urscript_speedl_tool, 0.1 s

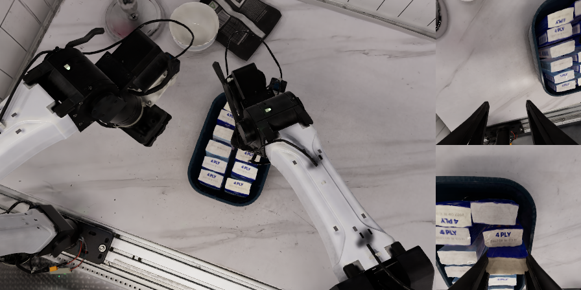R 86 668 156, 6 99 12, 94 -2 -33, 42. L -135 593 181, 10 99 13, 80 0 -60, 59. Camera 751, 0 98 22, 100 0 0

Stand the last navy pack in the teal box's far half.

speedl(in_tool([-0.007, 0.001, 0.024, 0.03, -0.02, 0.00]), a=5) # right
rq_move(151) # right
speedl(in_tool([0.000, 0.000, 0.000, 0.00, 0.00, 0.00]), a=5) # left
rq_move(84) # left
